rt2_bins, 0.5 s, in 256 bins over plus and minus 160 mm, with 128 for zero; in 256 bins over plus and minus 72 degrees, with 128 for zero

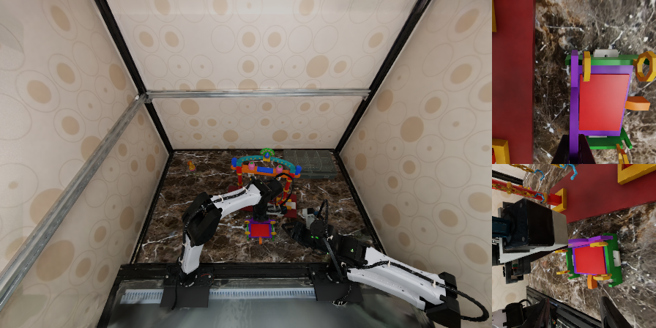R 148 -112 144, 55 63 -55, -12 -59 -80, 43. L 225 -8 90, 0 -7 -100, -100 4 -1, 5. Camera -126 71 897, 65 -2 -76, -2 -100 0

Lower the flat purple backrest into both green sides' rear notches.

0 128 128 128 128 128 128 135 128 127 128 128 128 128 255
